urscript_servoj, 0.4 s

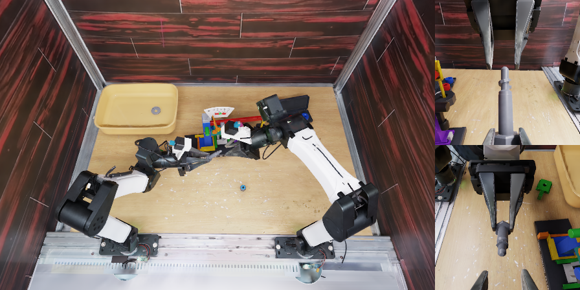R joints 26 87 81 -55 -48 -53, 255 -39 252, -4 81 -59, 100 4 -3, 29. L joints -23 87 28 60 64 -2, 248 38 208, 6 -100 0, -100 -6 2, 20. Camera -137 -15 981, 49 2 -87, 2 -100 -1
servoj([0.4454, 1.5232, 1.4088, -0.9656, -0.8344, -0.9194]) # right
rq_move(178) # right
servoj([-0.4074, 1.5162, 0.4840, 1.0452, 1.1113, -0.0278]) # left
rq_move(200) # left

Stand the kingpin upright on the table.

servoj([0.4681, 1.5326, 1.4057, -0.9333, -0.8340, -0.8960]) # right
rq_move(181) # right
rq_move(255) # left
